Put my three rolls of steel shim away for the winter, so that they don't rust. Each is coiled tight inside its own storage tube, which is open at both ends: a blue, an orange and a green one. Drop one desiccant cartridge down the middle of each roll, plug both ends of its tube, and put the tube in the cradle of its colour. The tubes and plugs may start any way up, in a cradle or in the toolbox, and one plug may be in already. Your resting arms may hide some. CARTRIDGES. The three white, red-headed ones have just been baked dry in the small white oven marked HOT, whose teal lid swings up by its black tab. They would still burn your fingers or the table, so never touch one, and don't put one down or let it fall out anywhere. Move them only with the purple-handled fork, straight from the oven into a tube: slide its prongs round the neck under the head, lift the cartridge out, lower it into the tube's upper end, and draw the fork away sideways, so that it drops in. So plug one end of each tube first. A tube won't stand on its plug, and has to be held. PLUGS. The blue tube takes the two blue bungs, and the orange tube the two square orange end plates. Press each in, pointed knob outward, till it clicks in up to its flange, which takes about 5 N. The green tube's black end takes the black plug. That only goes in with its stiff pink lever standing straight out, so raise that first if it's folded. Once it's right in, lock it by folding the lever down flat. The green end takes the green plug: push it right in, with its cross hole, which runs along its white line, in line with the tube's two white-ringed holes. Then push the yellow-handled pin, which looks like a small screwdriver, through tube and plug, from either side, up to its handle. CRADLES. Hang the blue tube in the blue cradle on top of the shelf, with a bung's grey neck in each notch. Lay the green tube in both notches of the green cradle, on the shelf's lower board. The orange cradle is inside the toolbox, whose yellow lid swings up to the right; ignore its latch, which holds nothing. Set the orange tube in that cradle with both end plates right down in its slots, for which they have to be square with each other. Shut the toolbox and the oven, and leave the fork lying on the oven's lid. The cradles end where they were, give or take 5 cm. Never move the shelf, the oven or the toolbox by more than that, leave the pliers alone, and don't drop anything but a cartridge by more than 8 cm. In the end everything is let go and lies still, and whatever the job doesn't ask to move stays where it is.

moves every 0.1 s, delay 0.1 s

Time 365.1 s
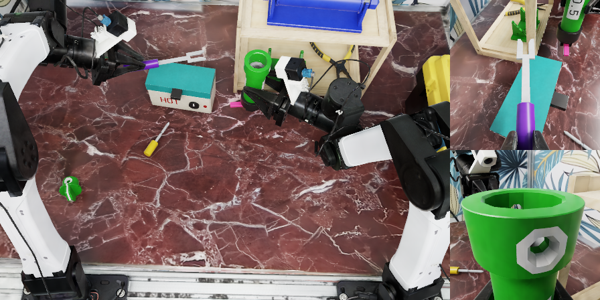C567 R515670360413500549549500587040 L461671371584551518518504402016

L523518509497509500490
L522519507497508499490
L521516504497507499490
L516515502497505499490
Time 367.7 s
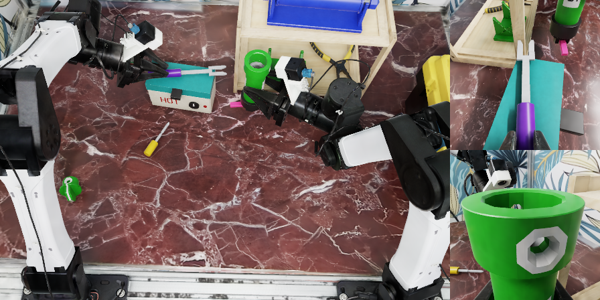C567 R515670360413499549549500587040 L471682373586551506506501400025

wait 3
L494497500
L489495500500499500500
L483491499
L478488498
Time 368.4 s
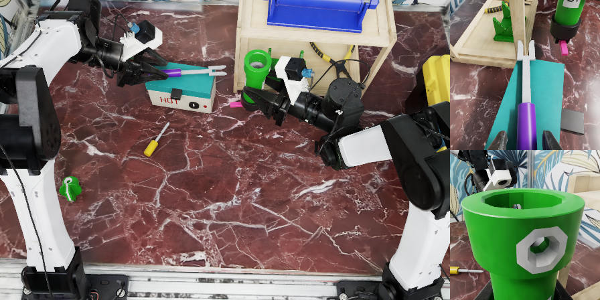C567 R515670360413499549549500587040 L471681374586551506506502400033

R496492489505502497490 L470484496500499501500
R493484478512504496490 L467482494499498501500
R492477470517507494490 L469485487493494503500
R490470467521508494490 L473488481488490505500
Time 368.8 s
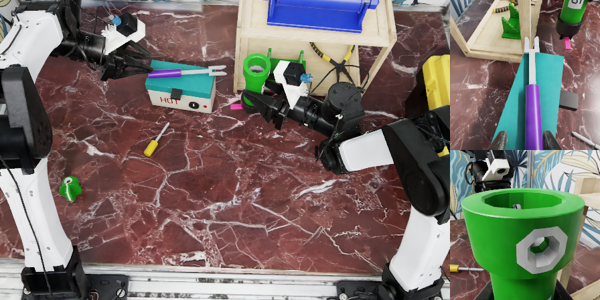C567 R514670356414500551551495586040 L462676374585552509509502400033

R493467471523510494490 L477488478486486508500
R496468473523512493490 L480484475485483510500
R498469474523514493490 L481481476486481510500
R498470473522514493490 L480483479486479510500
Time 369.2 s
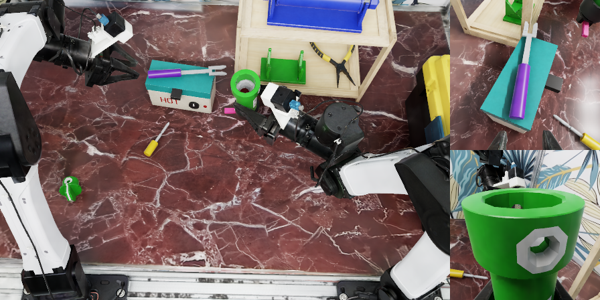C567 R509660345416495555554474580040 L456675369580558511521490403033

R499473473521515492490 L480489481486478510500
R501475473519516492490 L481493482486477510500
R503486484513514493490 L483495481487476510500
R506495496507511495490 L483495481488476510500
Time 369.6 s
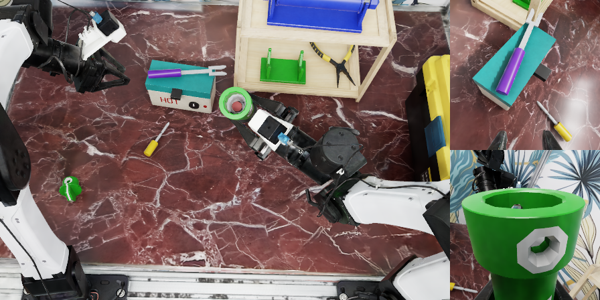C567 R506650334421486560559455567040 L452672362572568516540478411033

R507505506502508496490 L484495481489476510500
R506508505499506496490 L484496481490475510500
R504507503499503497490 L484499479490475509500
R503507502499502497490 L484500477490475509500
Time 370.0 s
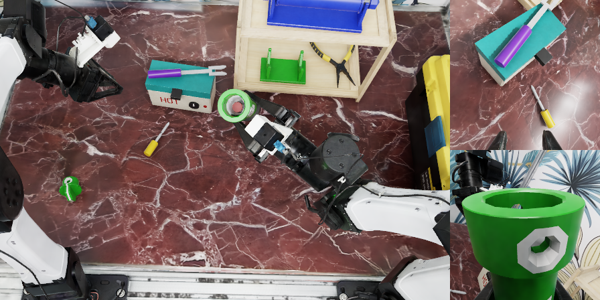C567 R507649334425485564562450561040 L448671356561576521560472425033

R502504500 L482502477491474510500
L481504475492474510500
L479506473493474510500
R501497500 L478507473493474510500
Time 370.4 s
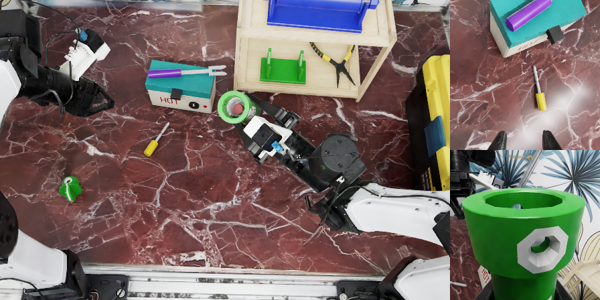C567 R507651334425488566561450561040 L444672347549583525578471445033

R501497500 L476509472494473511500
R500497499 L474511470494473511500
R499498499 L473513467494473512500
R499498499 L473514466494474512500
